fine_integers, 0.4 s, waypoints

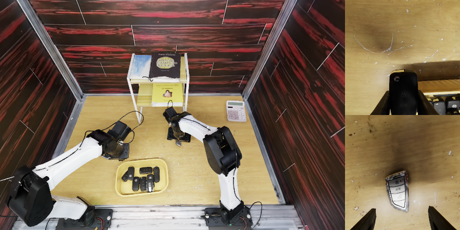R 372 -103 54, 24 -7 -97, -17 -99 3, 75. L 253 182 107, 25 1 -97, 3 -100 0, 33. Camera -121 -53 891, 62 -1 -79, -1 -100 1
37219,-10318,5363,30622,-2554,3746,7492,25342,18245,10717,-31076,-531,-3994,3295

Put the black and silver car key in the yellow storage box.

38016,-9617,1526,30960,-1930,3802,7538,25346,18235,10710,-31069,-526,-4006,2048
